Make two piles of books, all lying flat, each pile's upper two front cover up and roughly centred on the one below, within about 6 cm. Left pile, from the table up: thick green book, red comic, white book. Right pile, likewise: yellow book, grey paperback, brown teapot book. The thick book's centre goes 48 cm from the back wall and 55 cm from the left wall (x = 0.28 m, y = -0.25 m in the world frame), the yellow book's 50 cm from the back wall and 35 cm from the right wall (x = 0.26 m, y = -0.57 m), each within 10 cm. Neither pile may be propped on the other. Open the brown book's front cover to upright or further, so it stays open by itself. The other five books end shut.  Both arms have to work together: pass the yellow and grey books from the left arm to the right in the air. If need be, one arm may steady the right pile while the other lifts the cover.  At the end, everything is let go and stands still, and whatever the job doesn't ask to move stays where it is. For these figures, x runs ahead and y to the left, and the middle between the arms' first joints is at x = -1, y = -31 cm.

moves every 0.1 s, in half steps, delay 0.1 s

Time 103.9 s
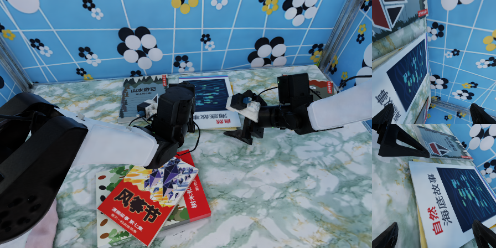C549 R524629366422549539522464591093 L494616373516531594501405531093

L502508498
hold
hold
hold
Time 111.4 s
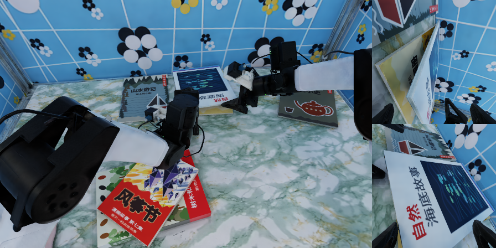C549 R524625391421550535520467592093 L496625379515530594499405531093

R524442542525512494500 L497504530
R524442542524512496500 L498502526
R524442542524512496500 L498498526
R524442542524512496500 L498500528
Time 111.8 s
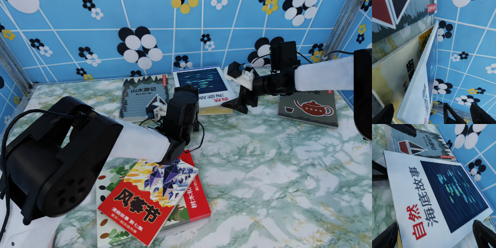C549 R524625391421550535520467592093 L497626382516529594498405530093

R524442542525512494500 L497504530
R524442542525512494500 L495508530
R524442542525512494500 L494508524
R524442542524512496500 L494504518
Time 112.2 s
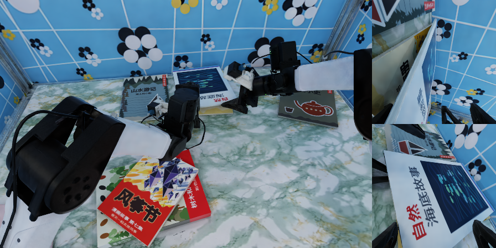C549 R524625391421550535520467592093 L497626385516528595497404529093

R524442542524512496500 L493502513
R524442542524512496500 L495500512
R524442542525512494500 L495500512
R524442542525512494500 L495500512
R524442542524512496500 L493500511
R524442542524512496500 L495500512
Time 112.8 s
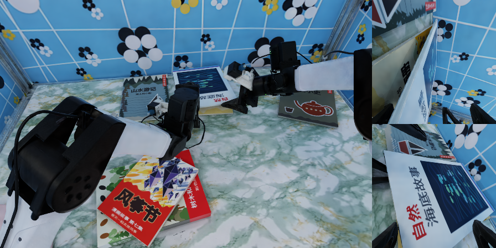C549 R524625391421550535520467592093 L497626385516529594498405530093

R524442542524512496500 L495500512
R524442542525512494500 L495502510
R524442542525512494500 L495502510
R524442542524512496500 L495502508
